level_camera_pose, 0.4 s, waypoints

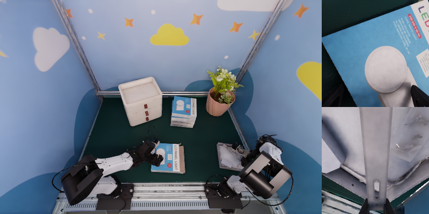R 522 835 261, 0 100 -1, 82 0 57, 18. L -21 860 318, 48 80 35, 82 -27 -51, 93. Camera 897, 1 76 65, 100 -1 0
R630709315500600499582500557018 L495715329548580535582473449093

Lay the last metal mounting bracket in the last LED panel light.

R631713316500600499582501557000 L490720326541586531584478451093
